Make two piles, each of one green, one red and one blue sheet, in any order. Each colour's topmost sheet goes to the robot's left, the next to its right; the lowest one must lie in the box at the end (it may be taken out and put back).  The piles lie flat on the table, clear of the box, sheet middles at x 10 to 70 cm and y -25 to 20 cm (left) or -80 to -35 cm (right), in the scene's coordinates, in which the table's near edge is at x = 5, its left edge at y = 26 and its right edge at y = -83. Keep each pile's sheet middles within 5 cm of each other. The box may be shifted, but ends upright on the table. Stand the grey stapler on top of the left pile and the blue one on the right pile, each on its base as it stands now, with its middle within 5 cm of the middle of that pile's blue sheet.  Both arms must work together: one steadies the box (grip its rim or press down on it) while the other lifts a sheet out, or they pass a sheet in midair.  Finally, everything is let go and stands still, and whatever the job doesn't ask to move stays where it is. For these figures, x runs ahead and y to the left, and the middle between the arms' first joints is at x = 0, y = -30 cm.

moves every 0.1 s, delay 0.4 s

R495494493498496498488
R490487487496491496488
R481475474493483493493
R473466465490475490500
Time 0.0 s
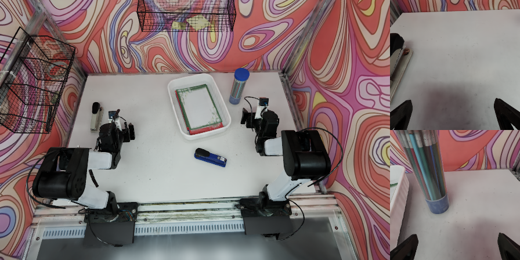C561 R573701390493536593600504506092 L417708371484547587599507514092

R468474456486470488500
R465486452481467487500
R463500450478466486500
R462508446477465486500
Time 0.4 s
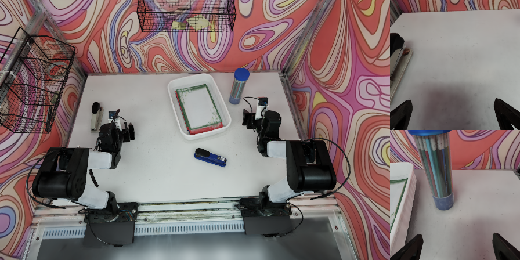C561 R569693384485539591599499517080 L417708371484547587599507514092

R462511443478465486500
R461510442480464487500
R462508442481464487500
R464507442482465488500
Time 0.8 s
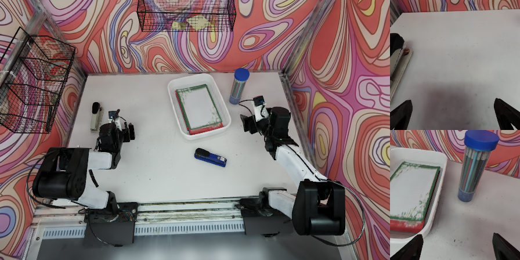C561 R561686372467555577589490545080 L417708371484547587599507514092

R465510442483465488500
R466515442483465488500
R470523445484467489500
R473529449485470489500
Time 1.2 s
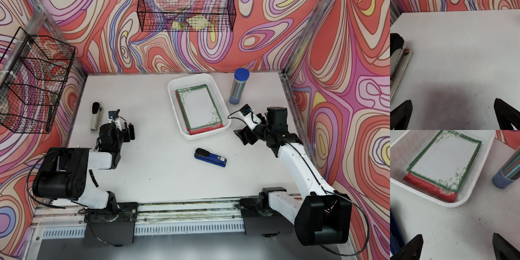C561 R550690357455573551567490573080 L417708371484547587599507514092

R481526459488476492500
R487523468491482493500
R495516479494489495500
R498509486496494497500
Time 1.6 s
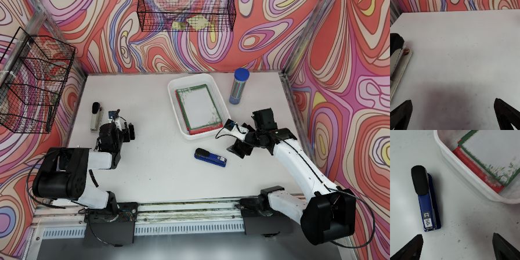C561 R539697341452585523538497592080 L417708371484547587599507514092

R500503491497497499500
R500502492497498499500
R500502492497498499500
R500502492497498499500
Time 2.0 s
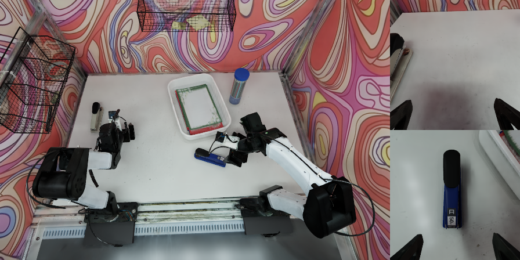C561 R536702335454588511525500597080 L417708371484547587599507514092

R500502494498498500500
R500501496
R500500497
R500500498
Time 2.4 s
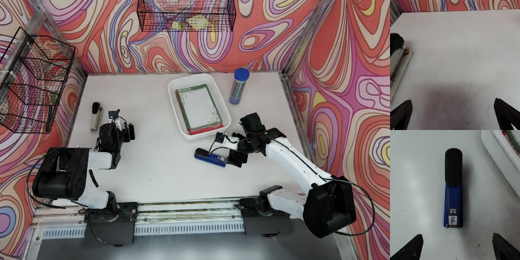C561 R536702334455588510524501597080 L417708371484547587599507514092

hold
hold
hold
hold
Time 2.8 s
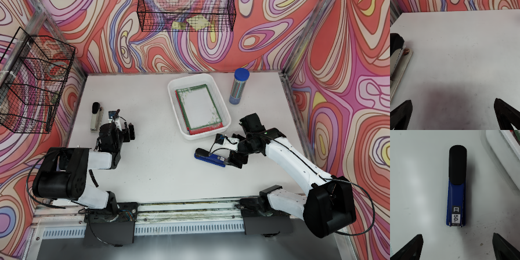C561 R536703333455589509523502597080 L417708371484547587599507514092

R494507501
R490515503500501500500
R485523506500503500500
R482526510501504500500
R482527515503506500500
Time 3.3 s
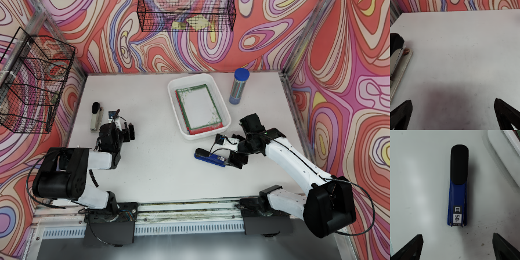C561 R536703332455589508522503597080 L417708371484547587599507514092

R482526518505507501500
R483522520506507501500
R484519520506506501500
R485515521506505501500
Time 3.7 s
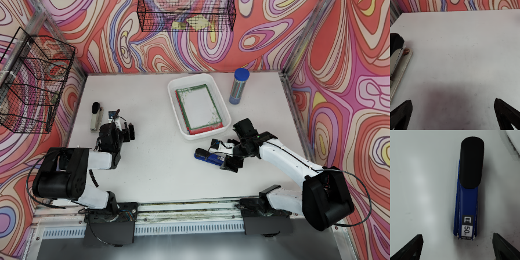C561 R532712330455589503521507598080 L417708371484547587599507514092

R487514519506505501500
R489511516506504501500
R491509514505504500500
R493505513505503500500
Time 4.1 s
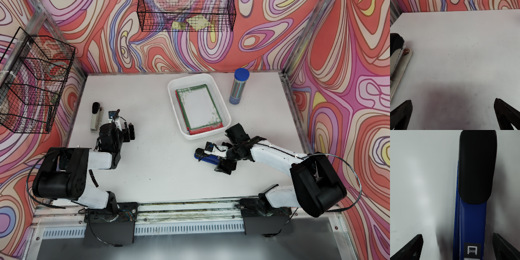C561 R527720332455589505523507597080 L417708371484547587599507514092

R496502512504503500500
R498500510503503500500
R499500508503503499500
R499500508502503499500
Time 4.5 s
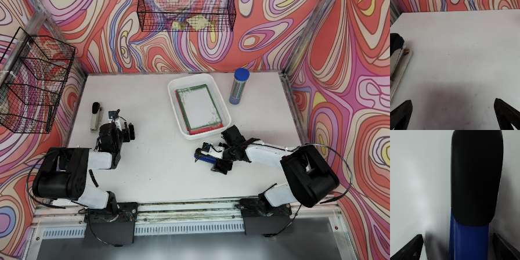C561 R524724333455589507524505597080 L417708371484547587599507514092

R499501507502503499500
R499500506502502499500
R500500505
R500500503
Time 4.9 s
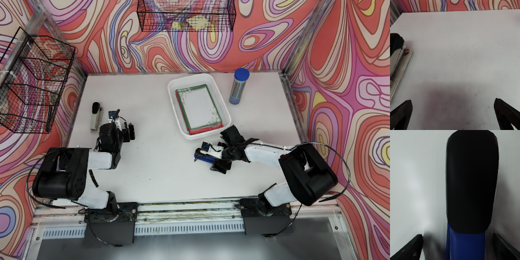C561 R524724334455589508525504597080 L417708371484547587599507514092

R500499502
hold
hold
hold
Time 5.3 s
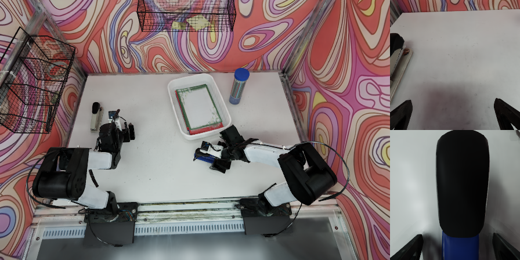C561 R524724335455589510526502596080 L417708371484547587599507514092

R500499501500500500460
R500499500500500500460
R499499500500500500460
R499499500500500500479
R499499500500500501482
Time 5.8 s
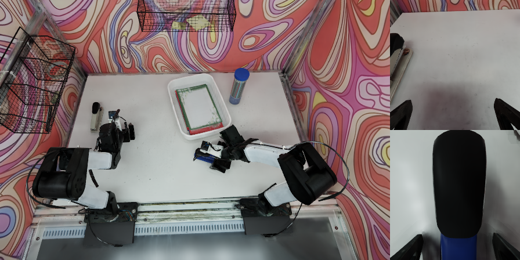C561 R524724336456589511527502596061 L417708371484547587599507514092

R499499500500500501482
R499499500500500501482
hold
hold
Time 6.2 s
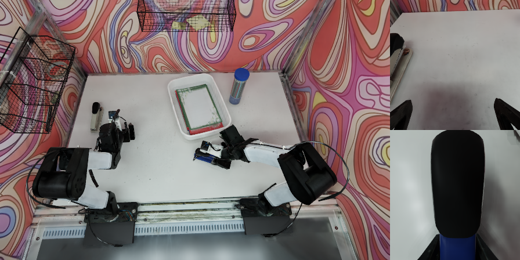C561 R524724336456589511527502596038 L417708371484547587599507514092

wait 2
R499489500
R499478500
R499462500
R498448503
R497440504503500502490
R498440502
R501450497
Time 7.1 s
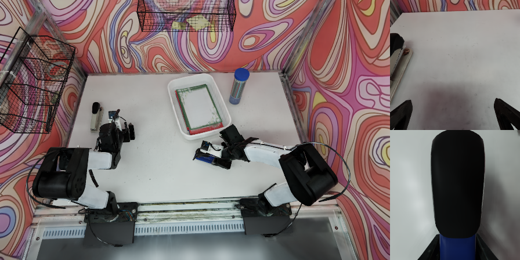C561 R525722335457590508527504596038 L417708371484547587599507514092

R502459495
R503475494
R502485496
R501491498
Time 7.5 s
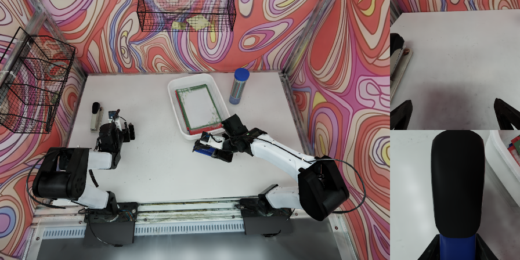C561 R523703337455588511527502596038 L417708371484547587599507514092

R499490502503499501490
R497489504504499502490
R496488505505499503490
R496489506505499503490
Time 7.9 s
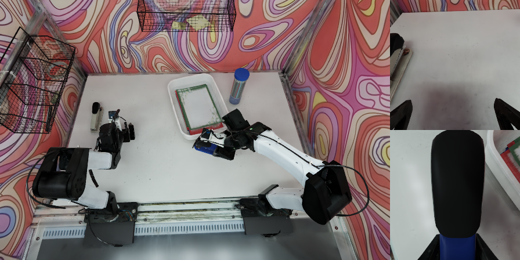C561 R525700335457590507528505596038 L417708371484547587599507514092

R497491505504499502490
R497495504503499502490
R498498503
R499499501
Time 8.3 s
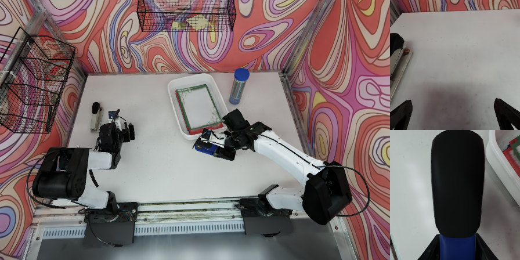C561 R525698335457590508528504596038 L417708371484547587599507514092

R499500501
hold
hold
hold
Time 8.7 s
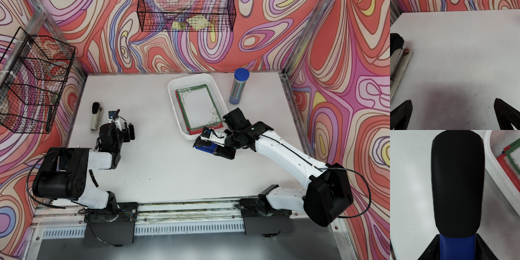C561 R524697336456589510527503596038 L417708371484547587599507514092

hold
R500502499
R500502498
R510499506499504500490 L512497498496507502460
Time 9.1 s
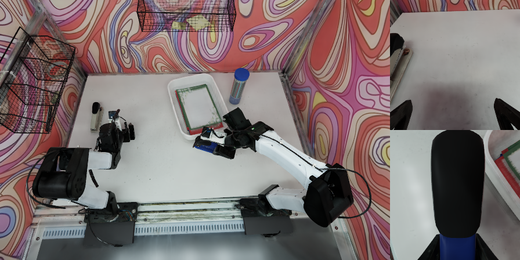C561 R524696336455589511527502596038 L417708371484547587599507514092

R519497514499508500490 L524494496493514504460
R534493527499515500490 L543487493487526507478
R544489535499518499490 L559483492483535510500
R548486540499520500490 L567485487478541512500
R547487541498520500490 L570494480473544514500
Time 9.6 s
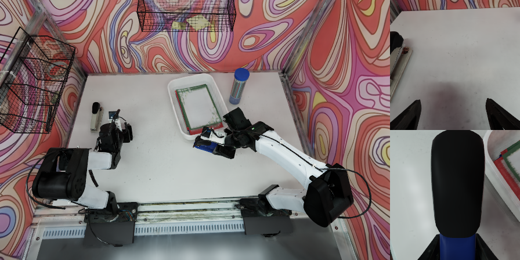C561 R526696338455588513530502595038 L419708370486550586599509511052

R547494540496520500490 L569502473470545515500
R547499538495520500490 L569503469470545516500
R547501539496520501490 L572507468470542515500
R548502540497521501490 L574508468472540515500
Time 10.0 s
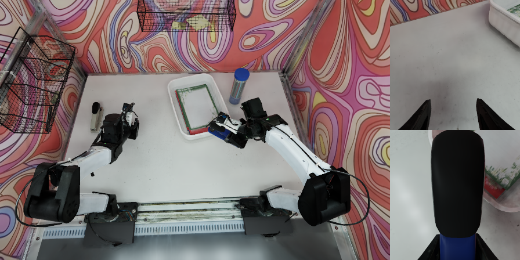C561 R542692353460588526552499585038 L439698372512559580595517473051

R548504543497522501490 L571508470476533512500
R548505546498523501490 L566507473480526511500
R550508548499525500490 L562507477483520509500
R553510548500526500490 L560505481486516507500
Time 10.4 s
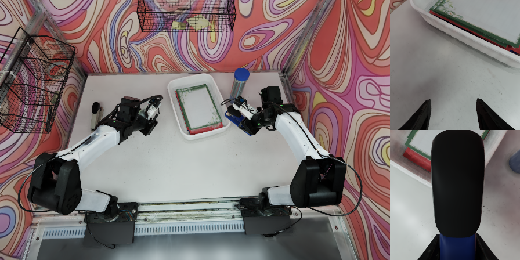C561 R558691366467589532570501571038 L465694370532578553571517432051

R554513548500526499490 L559505485488513506500
R555515549500527499490 L558504486488512506500
R551520545500525499490 L559503488488511506500
R547525541500523499490 L558504487488510506500
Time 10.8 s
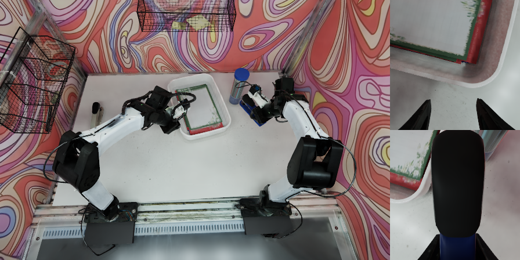C561 R573694380473589538585503553038 L489694366537587532550511414051

R534531528500517499490 L545505486489507506500
R523534519500512499490 L531508485489506506500
R513532511500508499490 L511509487490503505500
R508532506500506499490 L500508490492501504500
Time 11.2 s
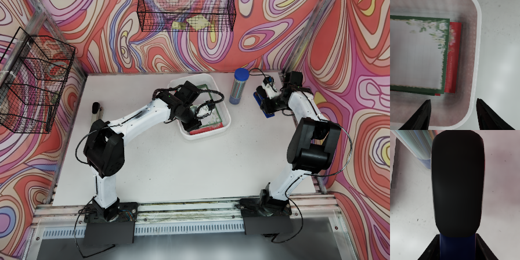C561 R588700393483589542595503533038 L512693366538590522537507407051

R506527502499505499490 L494508492493499504500
R506521501498504499490 L496506494495499503500
R506514501498504499490 L498505496496499502500
R506511501499503499490 L499506497496499501500
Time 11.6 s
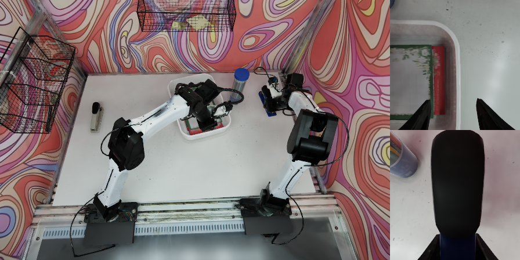C561 R592707398486588545597503525038 L521693364536592515531504405051

R505512500498503499490 L499505498497499501500
R505512499498503499490 L499504498
R504512498497503499490 L500502499
R503509498497502500490
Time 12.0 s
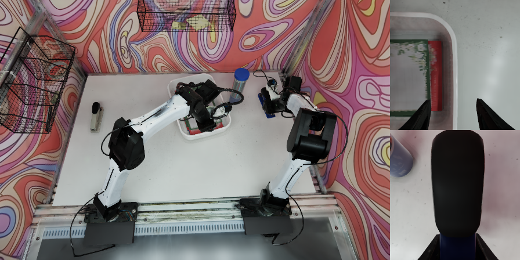C561 R592709398486588545597502525038 L521694363535593513531502405051

R502505498
R500501499
hold
hold
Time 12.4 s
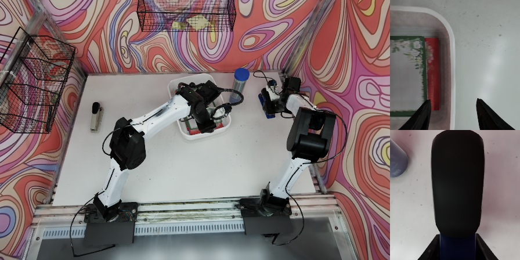C561 R593712398488589544597502523038 L520695362534593511532500405051

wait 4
R500506500 L501509501
R500514500 L503517502
R500523500 L504528502
R500531500 L504537501
R500529500 L503538501
R500523502 L504533501
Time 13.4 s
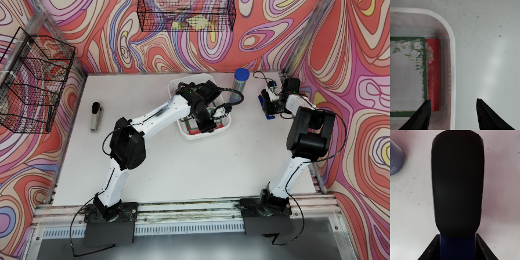C561 R593713398488589544597502522038 L521695363535593512532501405051

R501514505503500499490 L503525501
R501510506504500499490 L503520501
R501507505503500499490 L502514500
R501506503 L501510499
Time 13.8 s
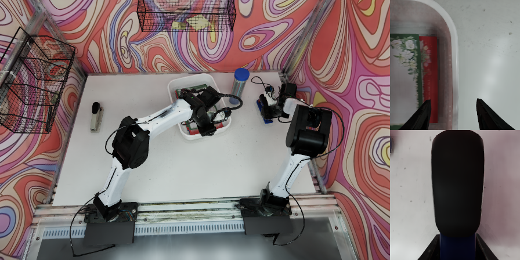C561 R593722396487590541597503522038 L521706363533594511532499405051

R501505502 L500507498
R500504502 L499507498
R500504501 L498507497
R500504500 L498507497
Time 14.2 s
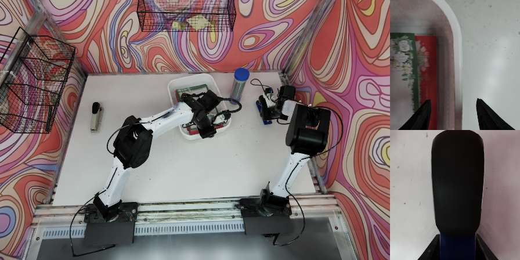C561 R593724397488589543597502522038 L522709364535593512532500405051

R501503499 L498506497
R500502500 L499503499
L499502499
hold
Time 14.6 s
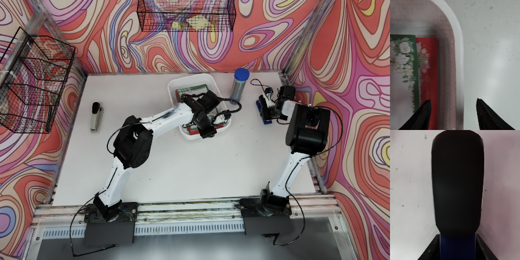C561 R593724398488589544597502522038 L522710364535593512532500405051

hold
hold
hold
hold
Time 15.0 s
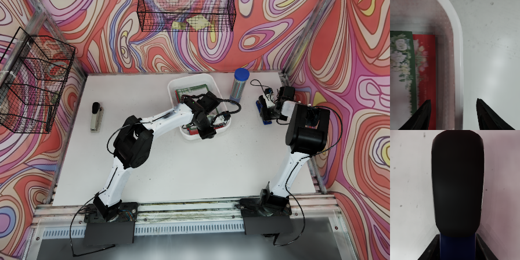C561 R593725398488589544598502522038 L522711363534593512532500405051

R500500499500500500537 L500499501500500500460
R500500499500500500537 L500499500500500500460
R500501498499500500526 L500499500500500500469
R499502496 L500499501500500500488
R499503495 L500499500500500500490
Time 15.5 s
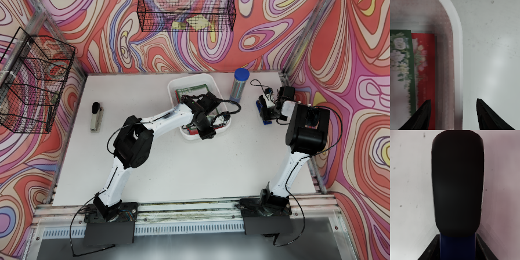C561 R594725398489589545598501522048 L522711363534593511532500405031

R499503495 L500499499499501500490
R499502495 L500499499499501500490
R499491496
R499479497 L501499498
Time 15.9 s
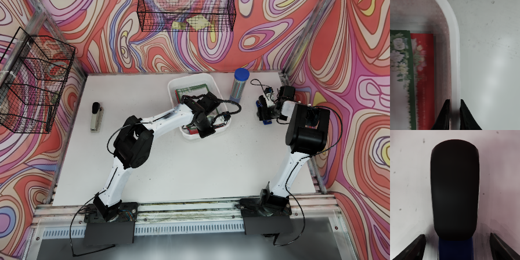C561 R594724399489588546598501522074 L522711363534593512532501405010

R500461499 L501499498
R501446500
R503432501504500499500 L499499492
R503429500504500499500 L498499484499502500491
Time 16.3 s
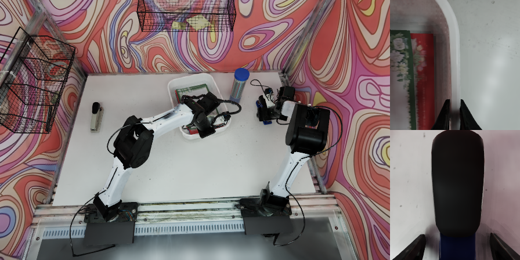C561 R593725397488590543598502522074 L522711363534593512532501405010

R498435491 L496498477499503500491
R495443483499500500500 L494496469499504499491
R488457471496502500500 L494495463498505499491
R482466465496503499500 L494494461498505499491
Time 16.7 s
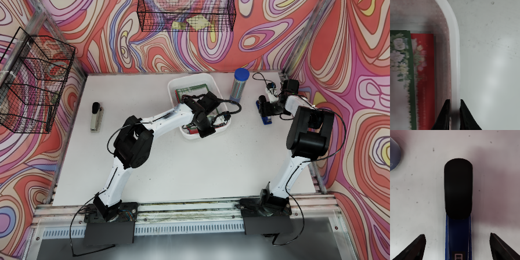C561 R593710398488589544598502522074 L522711363534593513532501405010

R479478461495504499500 L495494461497504499491
R474488458495503499500 L494494460497504499491
R476496458494504499500 L494494460497503499491
R477497459494505499500 L493494460497503499491
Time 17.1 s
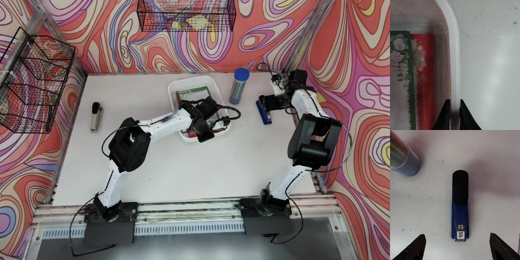C561 R592696392489590543598502520074 L521711356534593513528503404010

R478495461495505499500 L493494460496503498491
R479493462496506499500 L493495461496502498491
R479494461496506499500 L493495461496502498491
R479495460496506499500 L493495460496502498491
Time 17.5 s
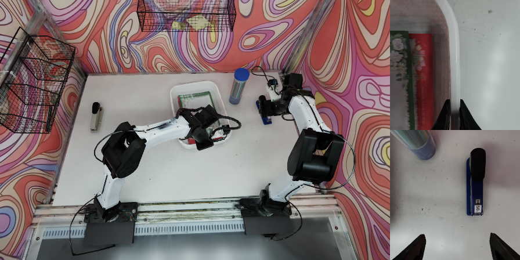C561 R584694379491592537598503518074 L520711347534593512523504403010

R479497460496506498500 L493495459496502498491
R480497460495506498500 L493495460496502498491
R481497460495506498500 L492495461496502498491
R481498460495507499500 L492496461495501499491
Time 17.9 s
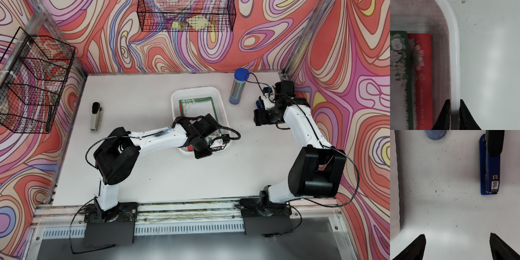C561 R576693367492594534599503515074 L519711337534593511518504402009

R484499462495507499500 L492497462495501499491
R487499466495507498500 L492497462495501499491
R494499478497506498500 L491498462496501499491
R500500487498505498500 L490499462495501499491
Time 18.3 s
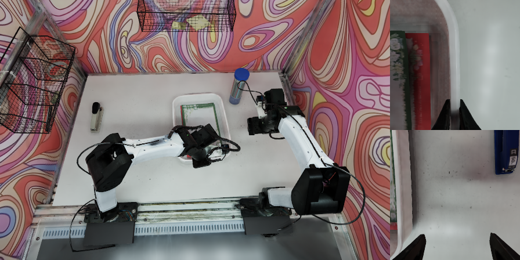C561 R568692355494595530599503512074 L517710327535593509514504401009

R504500493499504498500 L491500464495501499491
R504499495 L491500465495501499491
R503499496 L491501469495500498491
R502499497 L491501470495500498491
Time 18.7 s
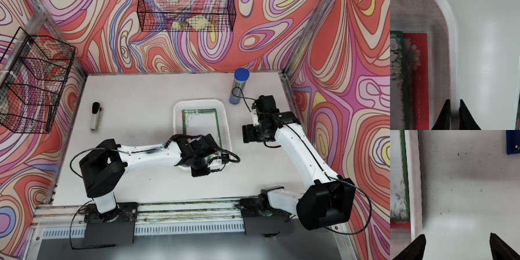C561 R564692347495596526600503508074 L516710318535593508510505401009

R501499498 L493500478495499499491
L495499484494498499491
L496498488494498498491
L495498489494498499491
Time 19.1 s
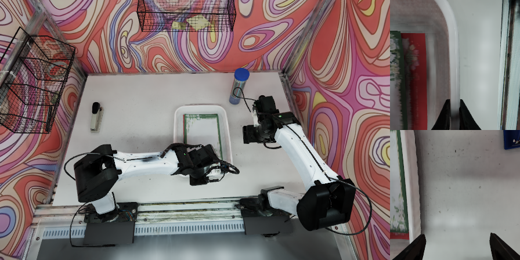C561 R565692347497597526600502506074 L515711310535593507506505400009

L495498489494498499491
L496498489494498498491
L496499489494498499491
L497499491495498499491
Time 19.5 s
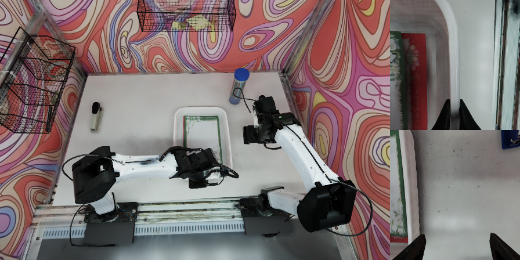C561 R565692346498596526600501506074 L515711309535593507506506400009

L499500493495498499491
L499501494496499499491
L500502495496499500491
L500502496496499500491
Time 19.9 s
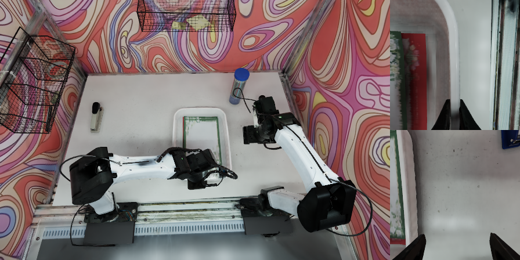C561 R565692346498596526600501506074 L514710308535593507507505400009

L500502496497499500491
L500502496497500500491
L500502496
L499503497
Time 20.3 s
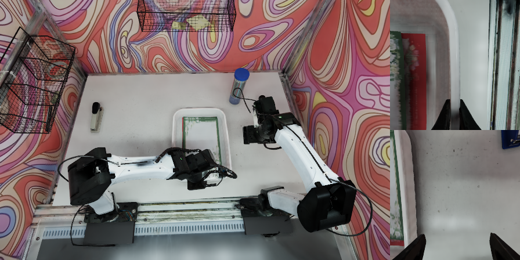C561 R565692346498596526600501506074 L514710307536593506507504400009

L499502497
L499502498
L499502498
L500502498
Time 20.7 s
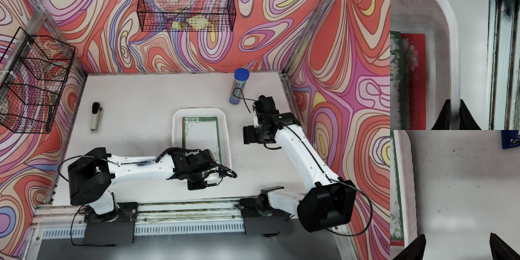C561 R565692346498596526600501506074 L514710307537593505508503400010

L500502498
L500502498
L500502499
hold
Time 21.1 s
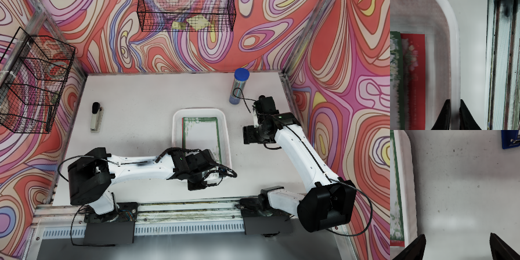C561 R565692346498596526600501506074 L514710307537593504508501400010

L500502499
L500502500
hold
L499502500
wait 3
R500500500500500500460 L500500500500500500540
R500500500500500500460 L500500500500500500540
R500500500500500500460 L500499508505500501540
R500500500500500500465 L505492521513499499540
